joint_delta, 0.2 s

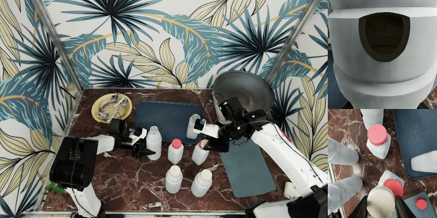R joints 24 81 79 -68 -21 -47, 254 -126 207, 11 46 -88, 96 -27 -2, 39. L joints -9 102 47 -4 80 55, 287 93 115, -6 -99 -15, -100 4 9, 58. Camera -97 51 884, 61 -1 -79, 0 -100 1

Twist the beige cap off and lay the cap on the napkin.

R425467437555515529461 L479551580657519402459
